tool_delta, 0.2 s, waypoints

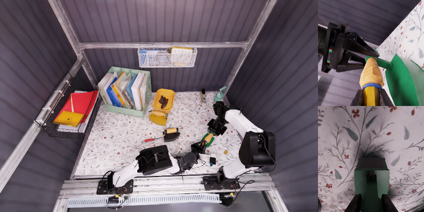R 352 781 403, -2 100 -1, 72 0 -70, 24. L 282 783 333, 70 -1 71, 27 93 -25, 19. Camera 883, 0 78 63, 100 0 0

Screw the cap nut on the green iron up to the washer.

R503500500500502500491 L500500501500498583494
